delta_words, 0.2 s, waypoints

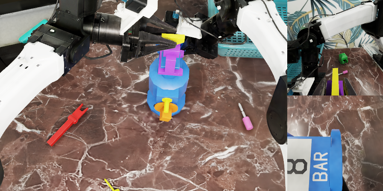R 90 759 463, -56 83 4, 9 2 100, 9. L 41 570 376, 99 15 -7, -7 1 -100, 28. Camera 857, -1 91 41, 100 1 0

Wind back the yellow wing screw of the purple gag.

R right 3 down 1 tipnear 1 close 9 L right 0 close 6
